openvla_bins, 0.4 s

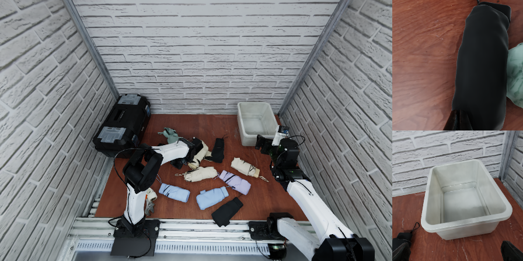R 353 40 765, 9 -53 85, 98 18 1, 94. L -129 171 907, -49 27 83, 42 -76 49, 0. Camera 861, -1 -62 -78

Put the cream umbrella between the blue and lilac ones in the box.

126 129 128 126 125 124 224 128 125 125 129 127 128 0
